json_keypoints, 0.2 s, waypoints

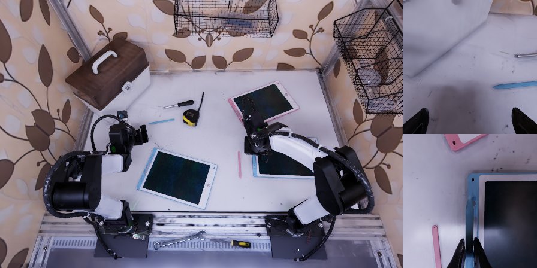R 285 -181 48, 29 -1 -96, -6 -100 -1, 8. L 368 319 64, 84 6 -55, 10 -99 5, 92. Camera -131 5 917, 49 3 -87, 2 -100 -2
{"right": {"points": [250.3, -180.3, 162.5, 286.3, -167.3, 47.9, 284.7, -195.0, 47.6]}, "left": {"points": [267.8, 311.3, 129.4, 373.8, 262.9, 66.6, 362.4, 374.4, 61.4]}}

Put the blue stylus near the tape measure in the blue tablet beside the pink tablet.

{"right": {"points": [248.7, -183.8, 142.6, 280.2, -175.4, 26.7, 279.3, -195.4, 26.7]}, "left": {"points": [267.8, 311.4, 129.5, 373.9, 262.9, 66.6, 362.4, 374.4, 61.5]}}
